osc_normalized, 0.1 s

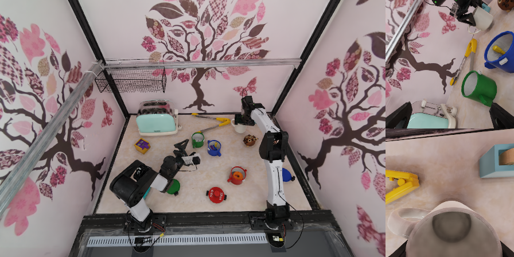R 567 -273 89, 39 -6 -92, -12 -99 1, 78. L 339 82 148, 83 -56 -4, -29 -37 -89, 93. Camera -139 68 879, 65 0 -76, -2 -100 -1

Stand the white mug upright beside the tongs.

[-0.001, 0.000, -0.027, 0.000, 0.003, 0.000, 0.22, 0.000, 0.000, 0.000, 0.000, 0.000, 0.000, -0.97]
